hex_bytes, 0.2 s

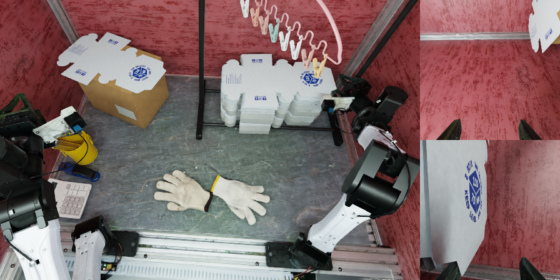R 446 613 580, -32 14 94, -5 -99 13, 53. L -405 442 343, -31 -1 95, -1 100 0, 54. Camera 853, 1 86 50, 100 -1 0

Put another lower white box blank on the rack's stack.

80477C81297A7B890A74580080080080080080073E
